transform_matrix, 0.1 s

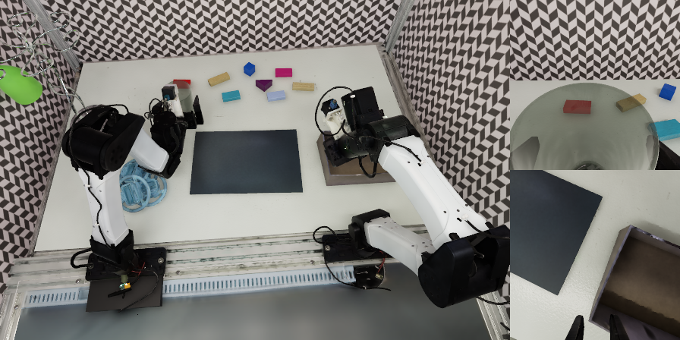R 216 -244 147, 41 17 -90, 37 -93 0, 20. L 457 162 99, 99 -7 -11, -7 -100 2, 93. Camera -182 -31 836, 46 -1 -89, -7 -100 -2
right matrix: 0.833 0.371 0.410 0.216 0.332 -0.928 0.166 -0.244 0.442 -0.003 -0.897 0.147; gripper: 0.020
left matrix: 0.109 -0.066 0.992 0.457 0.014 -0.998 -0.068 0.162 0.994 0.021 -0.108 0.099; gripper: 0.093

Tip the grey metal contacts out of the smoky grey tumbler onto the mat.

right matrix: 0.834 0.371 0.409 0.216 0.332 -0.929 0.166 -0.244 0.441 -0.003 -0.897 0.147
left matrix: 0.153 -0.082 0.985 0.461 -0.022 -0.997 -0.080 0.164 0.988 -0.009 -0.154 0.082
